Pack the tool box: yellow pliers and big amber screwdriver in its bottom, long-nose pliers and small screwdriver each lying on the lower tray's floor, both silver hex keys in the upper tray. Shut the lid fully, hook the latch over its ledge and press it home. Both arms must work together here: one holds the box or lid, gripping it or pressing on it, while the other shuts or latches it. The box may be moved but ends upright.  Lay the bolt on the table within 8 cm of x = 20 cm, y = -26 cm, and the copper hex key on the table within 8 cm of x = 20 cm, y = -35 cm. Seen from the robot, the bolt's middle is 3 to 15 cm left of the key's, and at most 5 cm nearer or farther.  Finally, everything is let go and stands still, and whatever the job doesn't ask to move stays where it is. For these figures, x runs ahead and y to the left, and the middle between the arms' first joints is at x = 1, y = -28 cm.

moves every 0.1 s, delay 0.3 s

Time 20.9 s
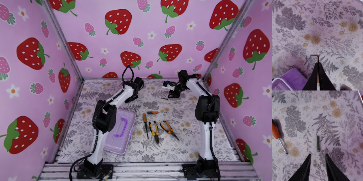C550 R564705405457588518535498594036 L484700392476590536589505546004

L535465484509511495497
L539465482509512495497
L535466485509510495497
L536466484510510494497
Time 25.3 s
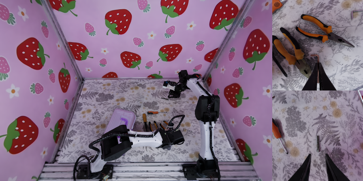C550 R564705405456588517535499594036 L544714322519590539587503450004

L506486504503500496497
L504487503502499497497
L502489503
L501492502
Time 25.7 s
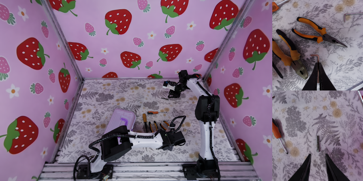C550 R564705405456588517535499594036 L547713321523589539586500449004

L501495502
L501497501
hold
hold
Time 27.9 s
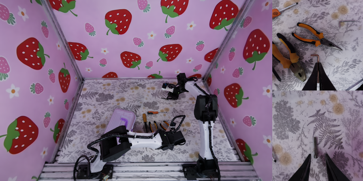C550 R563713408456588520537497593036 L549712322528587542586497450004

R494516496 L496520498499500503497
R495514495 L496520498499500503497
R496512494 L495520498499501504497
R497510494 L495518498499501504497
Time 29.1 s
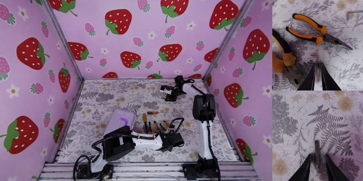C550 R561719408457588519538499593036 L548718322525588541586499450014

R500502498
R500502498500500500464
R500502498500500500464
R502502499500500499484
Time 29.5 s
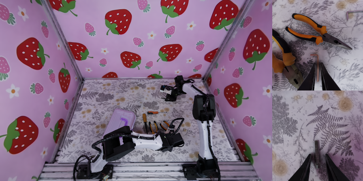C550 R561719408456588519538499592036 L548718322525588541586499449013

R503502499500500499494
R503502499499500499494
R503502499499500499494
R503502498
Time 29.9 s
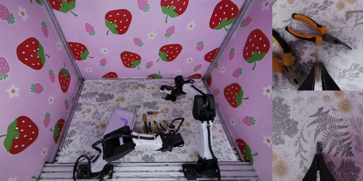C550 R560719408455587519538499593006 L548718322525588541586499449013

R503502498
R503502498
R503502498
R503502498
R503502498
R502502498
R502502498
R502502498
R502502498
R501502498
R501483498 L499480501
R501465498 L499460500
R497447491 L499437501
R490430489503499501495 L500416503501500496500
R490437492505500502495 L499429502501500496500
R483441486507499503495 L485446505500500497500
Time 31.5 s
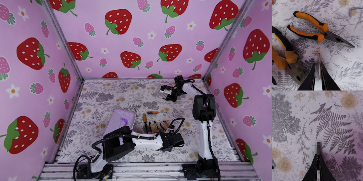C550 R562718405458589515538502592006 L547717321522589540586502449013

R477450480509499503495 L471464508499499499500
R474460470507499503495 L463467512498499499500
R477465482508500504495 L471471511499500497500
R477466488510501504495 L473468511499500495500
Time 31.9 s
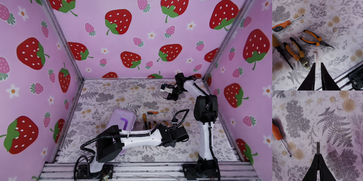C550 R561709399461591512538504593006 L547698322527587542586498449013

R477466488511501505495 L473470509498501495500
R476467478509501504495 L467469510497501495500
R476466487510500505495 L475473508498501495500
R475466488511501506495 L473473509498502494500
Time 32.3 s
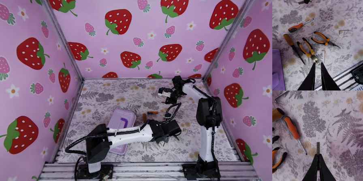C550 R556707388462592508536506593006 L537690326526587543587498452013

R476470485511502506495 L472476508499502494500
R475473477509502505495 L466475510499502494500
R476471486510501506495 L474476509499502494500
R475471489510501507495 L474477509501503494500
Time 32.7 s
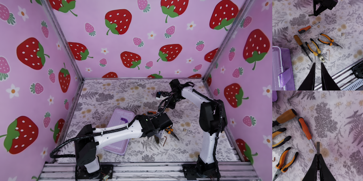C550 R551706378464593508535505594006 L528684330528586543588495453013

R475474486510502507495 L472481509501504494500
R473476477509502507495 L465482511502503493500
R475475484509501507495 L475480510502503493500
R474475487510502508495 L477479510504504492500
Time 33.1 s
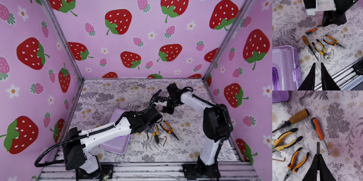C550 R547705368465593508534505594006 L518678333530585543588492454013

R474478486510502508495 L476481511505504492500
R472481478509502508495 L468484513506504492500
R473479485508502509495 L477482512506503492500
R473479487508503510495 L479481512508505492500
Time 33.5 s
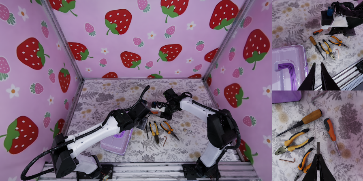C550 R542705357466594509534503594006 L507675337532583545589491455013

R472480486509503510495 L478483514509505492500
R470483477508502510495 L471485516510505492500
R472481485508502510495 L479484514510504493500
R472482487508503511495 L482484514512506493500
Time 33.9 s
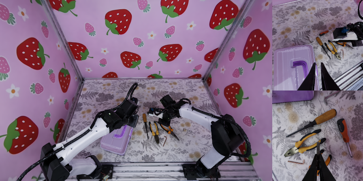C550 R538706347466594509533503594006 L495674341534581548589490455013

R470485486508504511495 L480488516513507494500
R468488478507503512495 L471490519514505494500
R470484485507502512495 L480486516513505495500
R470484487507503513495 L484486516515507495500
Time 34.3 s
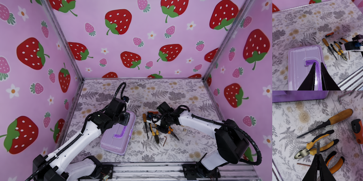C550 R533708337467594510533501594006 L484674345534577553589491456013

R468484489507504513495 L485487517516508496500
R467486484506503513495 L481490517516506496500
R469485487505503513495 L484487517516506496500
R472482495505504514495 L493483514515507496500
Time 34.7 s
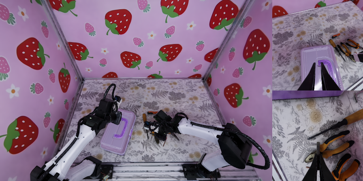C550 R529711328467594511532500595006 L473676349534573559590493457013

R473480498505504514495 L496482513514507496500
R474479499505503514495 L498482512513507496500
R474479498505502513495 L497483511512506497500
R475480499505502513495 L498483510512506497500
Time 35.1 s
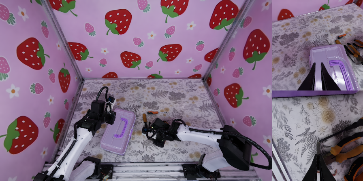C550 R526714320466593512532500595006 L465679352533570564590496457013

R476480500504502513495 L499483509511505497500
R476480500504501513495 L499483509511505497500
R476479500504501513495 L499483509511505497500
R476479500504501513495 L499483509511505497500
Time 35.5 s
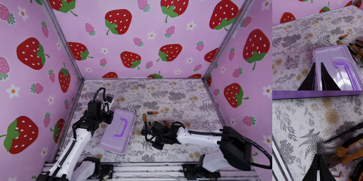C550 R524715318466593513533499594006 L462679354534567566590498456013

R477478502504501513495 L502483508510505497500
R478478504503501513495 L504482507510505497500
R479477505503501513495 L506481506509504496500
R479477505503500513495 L505483505508504496500
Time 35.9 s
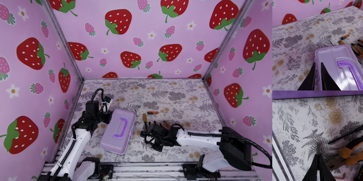C550 R523715316465593513533499594006 L459680355534566567590499456013

R479477505503500513495 L505482505508504497500
R479477505503500513495 L505482505508504497500
R482480505503500511495 L504485505507503497500
R486486503502500508495 L503489504505502498500
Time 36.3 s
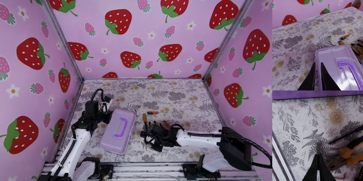C550 R523715316465592514534499594006 L459679355535565568589499455013

R490492501501500505495 L502493502503501499500
R493495500 L501497501
R496497500
R498497501
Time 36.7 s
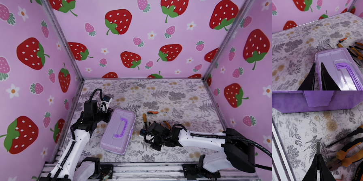C550 R519711317457589517535499594006 L460676356538560570588500452013

R499498501
R499498501
R499498501
R499498501
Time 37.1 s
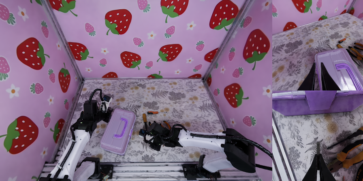C550 R518710317456588517535499594006 L461675356539559571588500452013

R499498501
hold
hold
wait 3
R501512499
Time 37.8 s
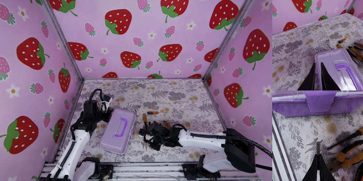C550 R518710317455588517535499594006 L461675356539559571588500452013

R501522499
R502528499
R505535498499500497495
R505529497498500497495
R504519499
R503513499
R505513498
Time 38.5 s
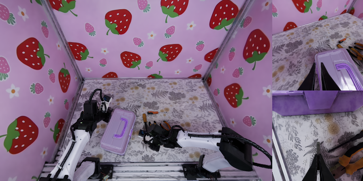C550 R517714317454587518535499594006 L461675356539559571588500452013

R507514497498500497495
R508515496498500496495
R507513497498500497514
R505509498499500498510
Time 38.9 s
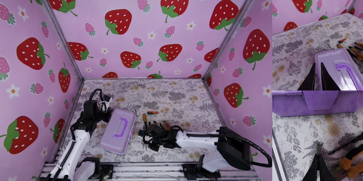C550 R516715318453586518535499594006 L460675356539559571588500452013

R502504499500500499508
hold
hold
hold
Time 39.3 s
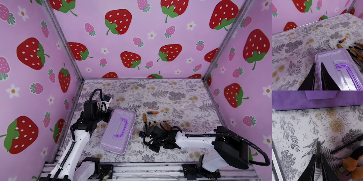C550 R518718317455588517535499594016 L460675356539559571588500452013

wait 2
R501480500
R502460500
R493451504502499507500
R482448510505499516500
R478466511506498520540
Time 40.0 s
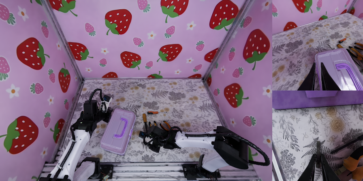C550 R519718316457589516535500594016 L460675356539559571588500452013

R474479512506497523540
R478485510505497519534
R476483510507496520513
R473480511508496521507
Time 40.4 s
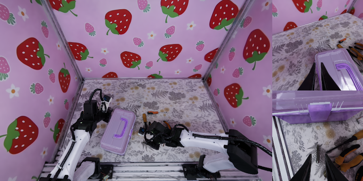C550 R514706319446582519534500594044 L460675356539559571588500452013

R474483511508496520500
R480486509506497516500
R481484509507497515500
R482483509507497514500
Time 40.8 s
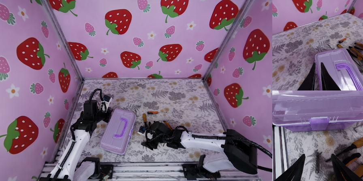C550 R510705321434572521533502595067 L460675356539559571588500452013

R483485508507497513500
R484486508506497513500
R485485508506497513500
R485485508506497513500
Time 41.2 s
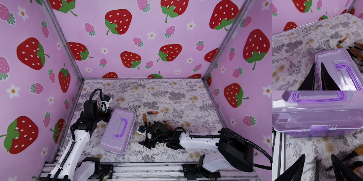C550 R506705322426563523531502595067 L460675356539559571588500452013

R488485506506498510500
R491485504505498508500
R493486503504499506500
R495488503503499505500
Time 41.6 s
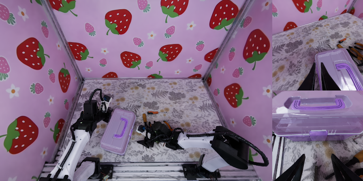C550 R503704324421557524529501596067 L460675356539559571588500452013

R496490502503499504500
R496491502502499504500
R497492501502499503500
R498494501
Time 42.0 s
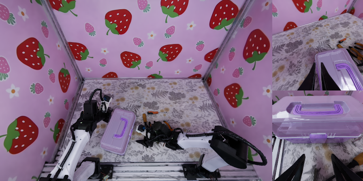C550 R502703325419554524529500596067 L460675356539559571588500452013

R499496501
R499497501
R500497501
R500498501
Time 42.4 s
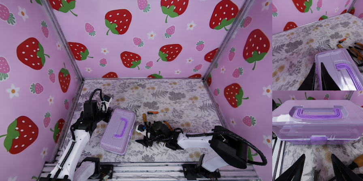C550 R501701325418552524528500596067 L460675356539559571588500452013

R500498501
hold
R499498500
R499498500
hold
hold
hold
R499498500
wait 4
R493504503
R485508505
R478513507
R474517508
R475516507
R476514507
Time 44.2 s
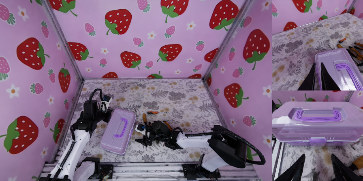C550 R499702326418551524528499596067 L460675356539559571588500452013

R483508506
R489506503
R495504502
R496504501
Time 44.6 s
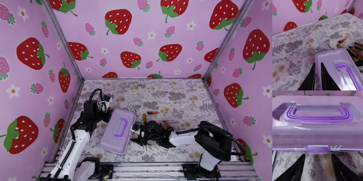C550 R492706328418552524527499596067 L460675356539559571588500452013

R496505500
R496505500
R497505500499501500465
R498503500499501500465
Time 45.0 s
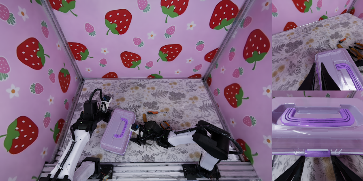C550 R491706328417551525528499596067 L460675356539559571588500452013

R499501501500500500480
R499501500500500500488
R500501500500500500488
R500501500500500500488
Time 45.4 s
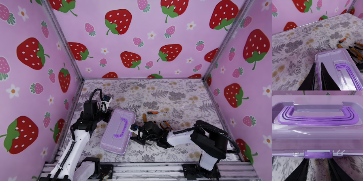C550 R491707328418551525528499596045 L460675356539559571588500452013

hold
hold
R493500511500501500490
R485500522500502500490
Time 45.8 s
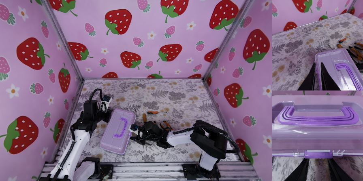C550 R490707328417551525528499596045 L460675356539559571588500452013

R480500532500504500490
R481500535499505499490
R486500539499507499490
R489500541499508499490
R493500543499510499490
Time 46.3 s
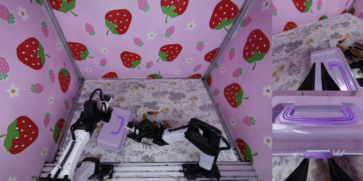C550 R484707333417550525529499596045 L460675356539559571588500452013

R496500545499512499490
R500500547499515499490
R503500549499518499490
R508500551499521499490
